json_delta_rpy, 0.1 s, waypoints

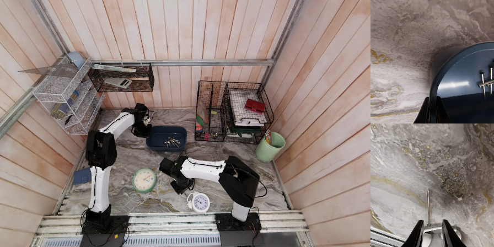R 148 -55 36, -2 -4 -100, 62 -79 2, 24. L 461 161 55, 12 -19 -98, -6 -98 18, 5. Camera -119 -63 882, 63 -1 -77, -2 -100 -1

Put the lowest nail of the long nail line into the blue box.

{"right": {"position": {"x": 0.2, "y": 6.8, "z": -5.5}, "rotation": {"roll": 1.8, "pitch": -1.1, "yaw": 0.4}, "grip": 0.28}, "left": {"position": {"x": -2.7, "y": 0.3, "z": -3.4}, "rotation": {"roll": 0.8, "pitch": 1.2, "yaw": 0.6}, "grip": 0.00}}
